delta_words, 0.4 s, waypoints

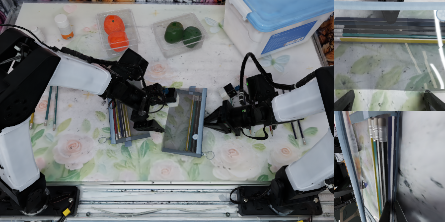R 127 691 344, -80 58 13, 57 81 -11, 6. L -1 691 365, 68 72 -11, -15 0 -99, 90. Camera 704, 2 88 48, 100 -2 0

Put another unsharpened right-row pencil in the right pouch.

R left 3 up 3 away 4 tipaway 2 ccw 1 tipleft 1 close 6 L right 0 open 1
